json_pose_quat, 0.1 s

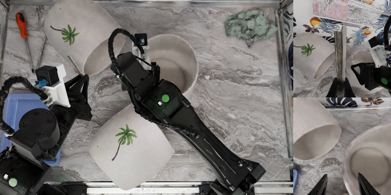R 409 25 236, 61 18 -77, 10 -98 -15, 49. L 339 147 353, 88 -29 -39, -19 -94 27, 11. Camera 199 5 902, 17 -2 -98, 0 -100 2
{"right": {"position": [0.409, 0.025, 0.236], "rotation": [0.087, -0.941, -0.022, -0.326], "gripper": 0.049}, "left": {"position": [0.339, 0.147, 0.353], "rotation": [0.168, 0.832, -0.009, 0.528], "gripper": 0.011}}

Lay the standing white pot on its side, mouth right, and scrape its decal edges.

{"right": {"position": [0.413, 0.024, 0.234], "rotation": [0.079, -0.940, -0.014, -0.331], "gripper": 0.050}, "left": {"position": [0.342, 0.145, 0.355], "rotation": [0.170, 0.831, -0.014, 0.530], "gripper": 0.000}}
